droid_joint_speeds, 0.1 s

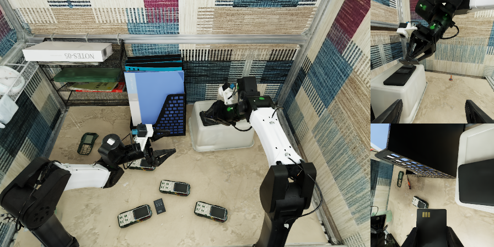R joints 9 110 107 -51 -37 17, 464 -130 249, 36 67 -65, 21 -74 -64, 34. L joints -26 97 41 65 44 -6, 341 9 243, 34 -94 10, -94 -34 2, 75. Camera -101 -67 879, 64 3 -77, 6 -100 1

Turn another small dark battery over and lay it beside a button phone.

[0.02, -0.36, -0.90, 0.99, -0.52, 0.76, 0.69, 0.00, 0.00, 0.00, 0.00, 0.00, 0.00, 0.14]
